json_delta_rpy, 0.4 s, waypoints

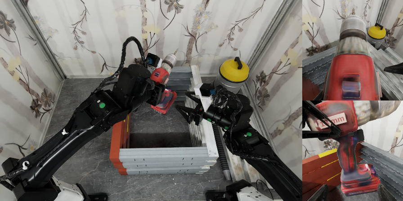R 294 -103 332, 59 79 -12, 80 -60 -3, 70. L 327 -6 398, 74 -50 -44, -55 -84 3, 55. Camera -81 20 876, 57 -1 -82, -2 -100 -1

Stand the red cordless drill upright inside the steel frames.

{"right": {"position": {"x": 4.9, "y": -34.3, "z": 6.9}, "rotation": {"roll": -12.6, "pitch": 18.0, "yaw": -20.7}}, "left": {"position": {"x": -7.0, "y": -7.6, "z": -114.3}, "rotation": {"roll": 8.0, "pitch": 5.5, "yaw": -0.3}, "grip": 0.15}}
